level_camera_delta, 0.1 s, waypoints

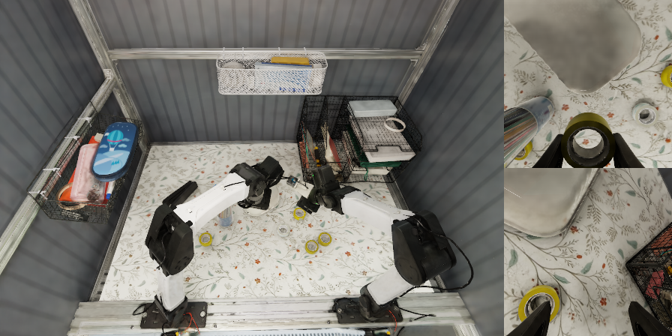R 201 801 517, -25 79 56, 52 -38 77, 71. L 9 745 453, 2 95 33, 98 4 -19, 45. Camera 889, 0 77 63, 100 0 0

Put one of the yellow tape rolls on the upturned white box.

R511505480487512509499 L512499531501500495455
